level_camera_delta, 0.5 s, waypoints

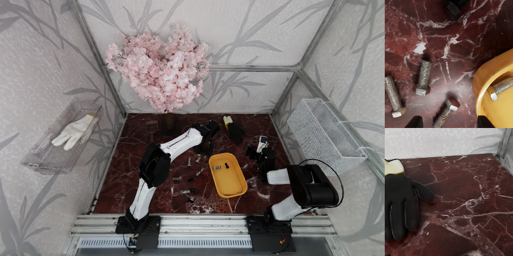R 386 778 502, 16 34 93, 99 -2 -17, 92. L 73 766 448, 11 98 15, 96 -7 -28, 43. Camera 880, 1 77 63, 100 -1 0

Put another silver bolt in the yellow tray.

R500500500 L475526507500520506501
